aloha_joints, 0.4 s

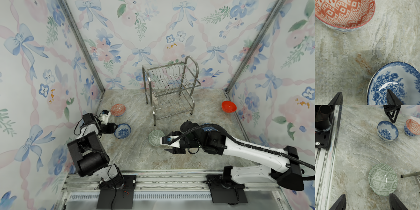R joints 64 70 58 -28 -9 -29, 140 35 227, 19 74 -65, 96 -1 28, 55. L joints 32 88 46 -24 34 27, 325 387 80, 58 -31 -75, -16 -95 27, 56. Camera -125 87 877, 63 -1 -78, -1 -100 1
[0.551, 1.536, 0.805, -0.410, 0.594, 0.475, 0.60, 1.124, 1.228, 1.015, -0.491, -0.149, -0.512, 0.60]

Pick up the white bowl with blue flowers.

[0.476, 1.635, 0.699, -0.179, 0.560, 0.404, 0.61, 1.124, 1.228, 1.015, -0.491, -0.149, -0.512, 0.61]
